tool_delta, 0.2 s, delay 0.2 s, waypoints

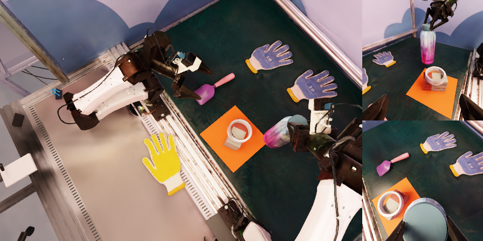R 347 644 183, -6 72 69, 100 3 6, 51. L 71 670 331, 90 18 -39, -40 -1 -92, 98. Camera 898, 0 96 29, 100 0 0

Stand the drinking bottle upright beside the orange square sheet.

R436517460482502514459 L500500500500500500501
